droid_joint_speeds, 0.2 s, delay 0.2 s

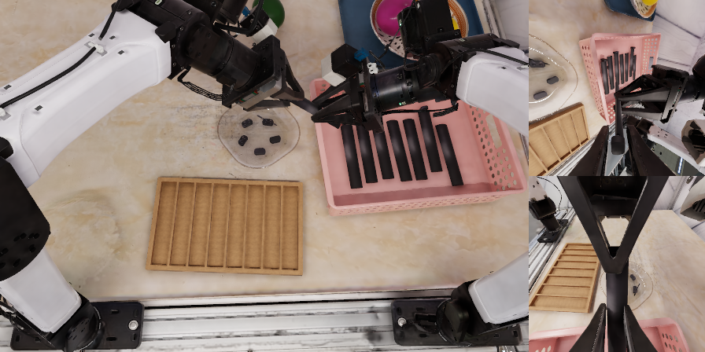R joints 13 100 67 -37 -58 -66, 321 -84 154, -1 87 -49, 100 1 0, 20. L joints -34 107 92 -45 38 -45, 319 -31 194, -1 -72 -70, 2 -70 72, 19. Camera -5 16 710, 36 -2 -93, -1 -100 1

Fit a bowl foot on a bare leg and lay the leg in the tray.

[0.00, 0.00, -0.01, 0.01, 0.00, 0.01, 1.00, 0.00, 0.00, 0.00, 0.01, 0.00, 0.00, 0.81]
